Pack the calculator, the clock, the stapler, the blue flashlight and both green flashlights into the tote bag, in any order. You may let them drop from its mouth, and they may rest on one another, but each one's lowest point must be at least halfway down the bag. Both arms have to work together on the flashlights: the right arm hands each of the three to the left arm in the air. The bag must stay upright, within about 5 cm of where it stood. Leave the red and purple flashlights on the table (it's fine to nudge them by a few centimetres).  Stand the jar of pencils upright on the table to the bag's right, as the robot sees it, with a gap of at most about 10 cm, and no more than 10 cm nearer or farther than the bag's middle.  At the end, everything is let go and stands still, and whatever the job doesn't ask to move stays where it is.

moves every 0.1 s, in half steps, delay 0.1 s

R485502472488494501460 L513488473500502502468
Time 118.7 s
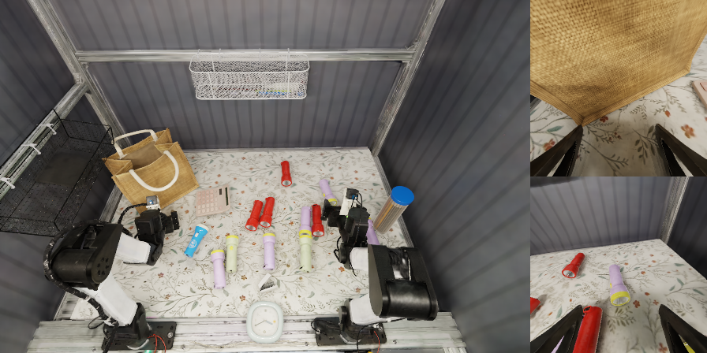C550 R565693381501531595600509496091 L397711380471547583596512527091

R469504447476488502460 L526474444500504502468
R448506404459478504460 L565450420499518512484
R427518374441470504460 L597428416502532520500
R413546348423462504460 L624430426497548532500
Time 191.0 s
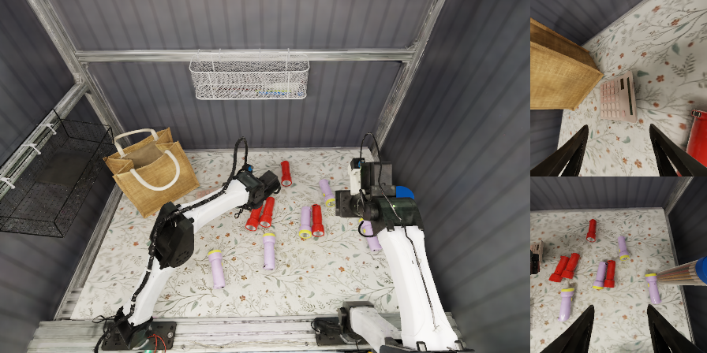C550 R558654355499578563600500502062 L466694388448566554581558508076

L501552494505494515500
L492526495507496513500
L488514497505496515500
L488506497505498515500
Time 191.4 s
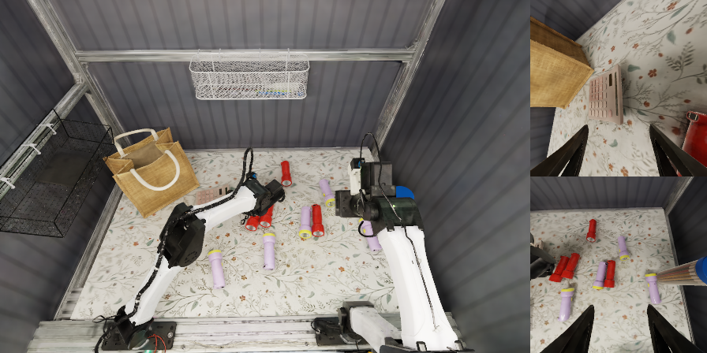C550 R558654355499578563600500502062 L468702387447565554581558510076

L486506497503498514500
L484506494503500514500
L486504495503500514500
L487506493501500514500
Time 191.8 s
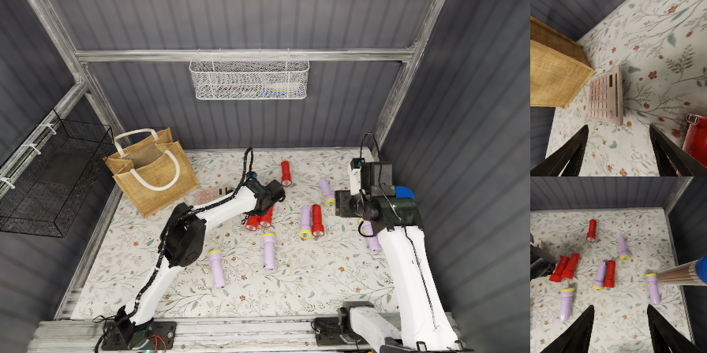C550 R558654355499578563600500502062 L468701388446564555580558512076

L489510491499500512500
L489510491497500510500
L491506493497500506500
L494502497
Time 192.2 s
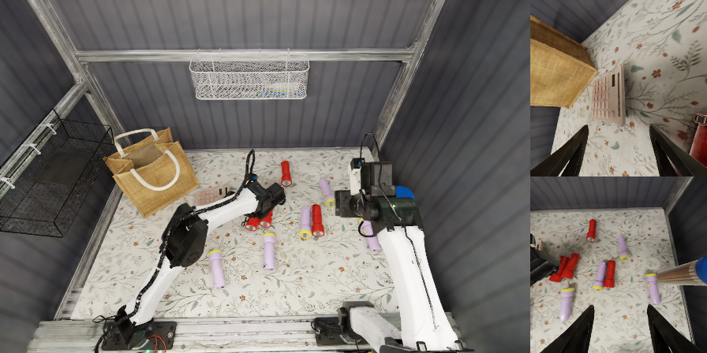C550 R558654355499578563600500502062 L467702387442560555577563512076

hold
hold
hold
L485512511500498498461
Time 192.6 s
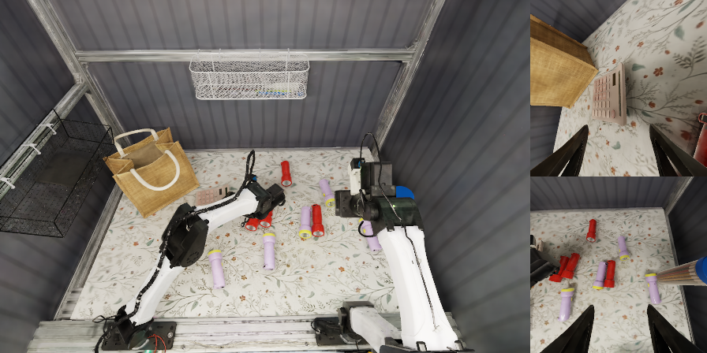C550 R558654355499578563600500502062 L467703387442560555577563512076

L470526521500498498461
L464534533500498498480
L463526544503498494500
L473516549507500493500
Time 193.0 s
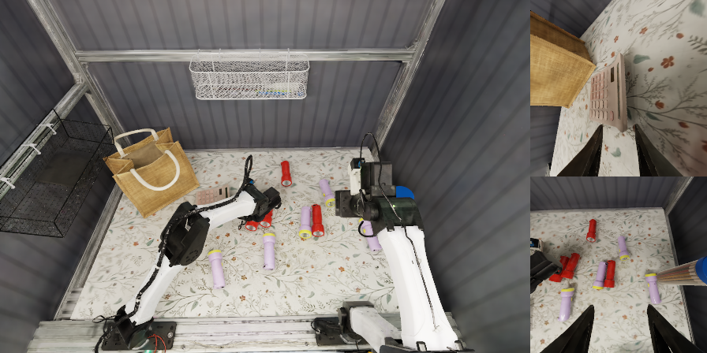C550 R558654355499578563600500502062 L462709387440560552575565511038

L479518544505504492500
L488512539505504492500
L492506535505504492500
L501498528505504492500
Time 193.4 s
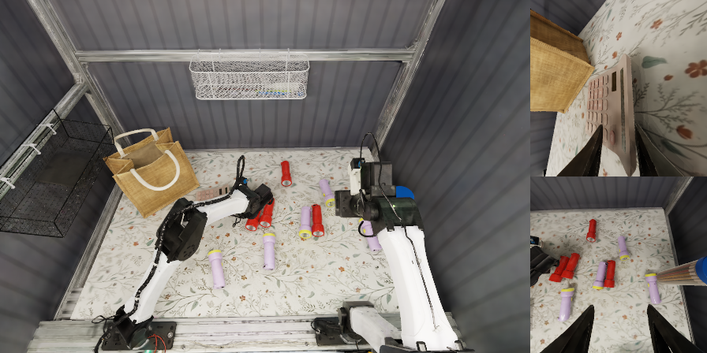C550 R558654355499578563600500502062 L457713392439560552575565512038

L502498520503504492500
L503500512501502492500
L503500510501502492500
L503500508499502492500
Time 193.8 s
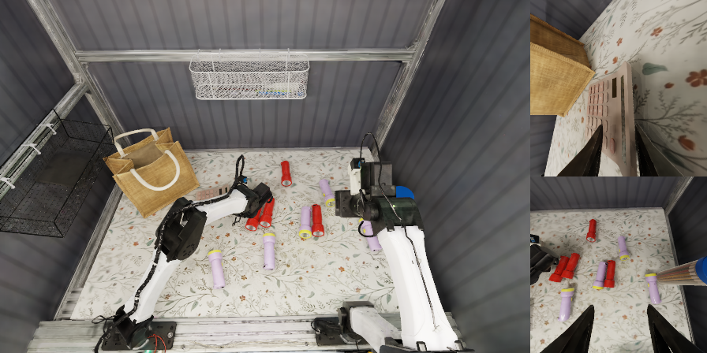C550 R558654355499578563600500502062 L456713394439558554574566512038

L503500508499502492500
L503500506497500492500
L504500504497500490500
L504500504497500492500
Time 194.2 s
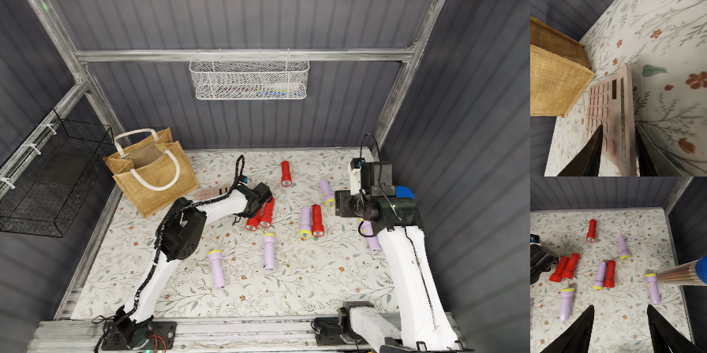C550 R558654355499578563600500502062 L456713395440558555574566512038

L504500502499500492500
L506500501
L506500499
L506500499
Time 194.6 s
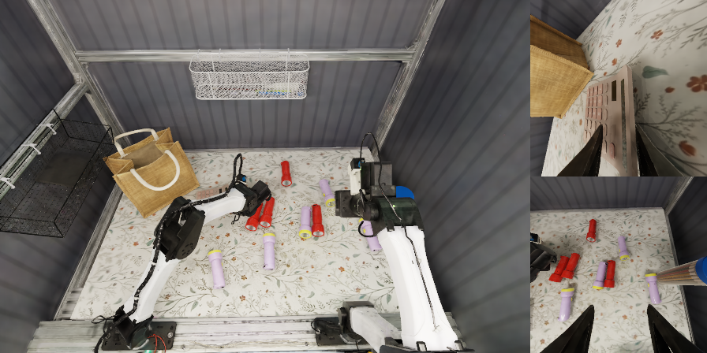C550 R558654355499578563600500502062 L456713395441560554576564512038

L506498499
R522514498510508499529 L504498498500502498462
R544528499519516496529 L504498498500502498462
R581550496531530493515 L500496500502500500480
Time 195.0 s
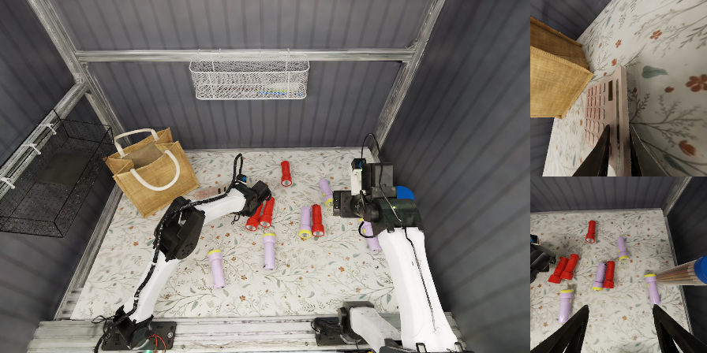C550 R560655355500577564600500500083 L456712395441559555575565511018

R600556502543538488500 L508514499501498492484
R616558510552542485500 L510520499499496490485
R621548518558542482500 L508520499499496490485
R614532524558538480500 L508488499499496490485
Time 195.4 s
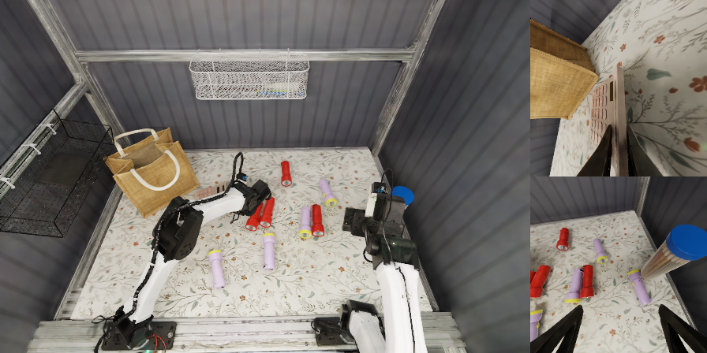C550 R579671350521563574597498474090 L455710395440558555574567511015

R602516527558534480500 L510458499499496490490
R584502527552526481500 L512418497501498488490
R570492523548522483500 L518388498506500483487
R554480522540516486500 L535364494517506474490
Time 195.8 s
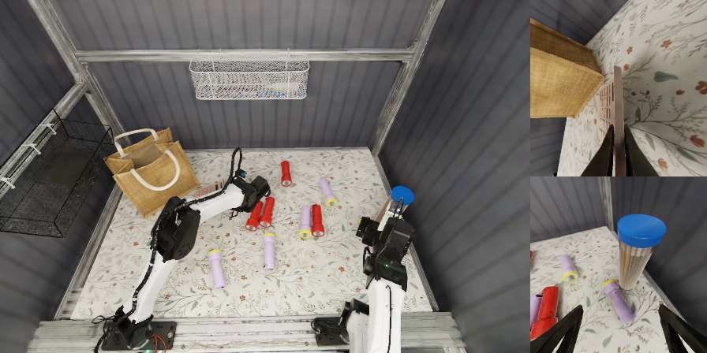C550 R592679351539548579590497457090 L455704395440559554574566510010

R538482518533510489500 L539334488527512475490
R523480514525506493500 L550304481543518470490
R511482511517502496500 L559292476554524463490
R503484508512500497500 L561294476560526460490
